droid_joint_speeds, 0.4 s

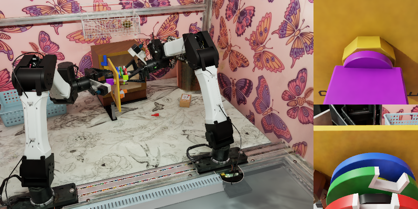R joints 11 119 93 -34 -73 -58, 416 -59 207, -4 97 -23, 100 4 0, 82. L joints -19 112 58 54 53 92, 416 19 212, 32 -95 1, 2 0 -100, 42. Camera -685 148 715, 82 -26 -51, -30 -95 0

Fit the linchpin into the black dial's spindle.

[-0.02, 0.00, 0.00, -0.05, -0.01, -0.04, 0.12, 0.01, -0.02, -0.03, 0.01, 0.01, 0.00, 0.55]
